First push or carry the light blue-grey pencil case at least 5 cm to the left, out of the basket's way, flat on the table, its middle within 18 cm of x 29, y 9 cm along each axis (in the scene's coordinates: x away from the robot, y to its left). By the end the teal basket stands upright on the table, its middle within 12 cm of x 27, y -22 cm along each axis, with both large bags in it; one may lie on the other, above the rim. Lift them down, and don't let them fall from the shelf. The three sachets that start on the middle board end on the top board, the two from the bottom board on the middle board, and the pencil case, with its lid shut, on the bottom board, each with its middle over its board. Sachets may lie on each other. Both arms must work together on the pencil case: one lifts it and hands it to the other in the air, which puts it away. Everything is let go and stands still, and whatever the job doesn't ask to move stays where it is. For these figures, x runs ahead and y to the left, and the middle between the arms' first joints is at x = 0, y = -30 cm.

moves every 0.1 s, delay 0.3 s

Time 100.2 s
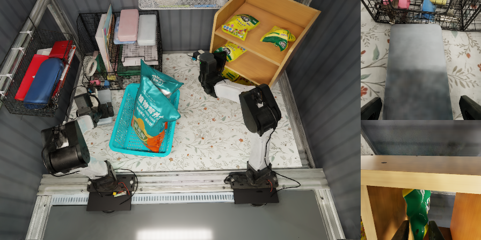C562 R549682430552514584508401512021 L400724384489572568599500516089

R502502499
R501502499
R500502499
R495494490501500498490
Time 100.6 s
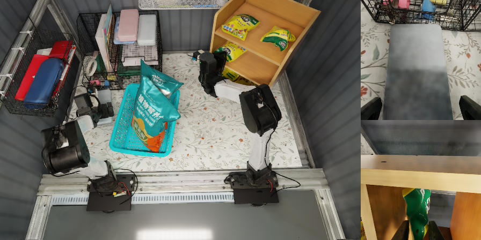C562 R549682430552514584508401512021 L400724384489572568599500516089

R490487480504500497490
R485483465504497497490
R480478455506493498490
R476474445506488500490
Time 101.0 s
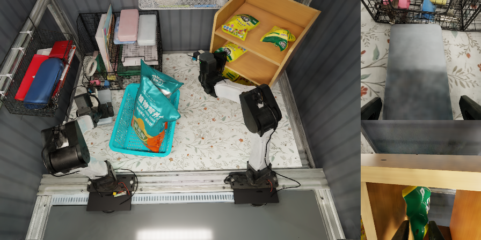C562 R549681429553514584507401512021 L400724384489572568599500516089

R473471440508486503490
R472467437509485505490
R473464437510485507490
R480449444510489508490
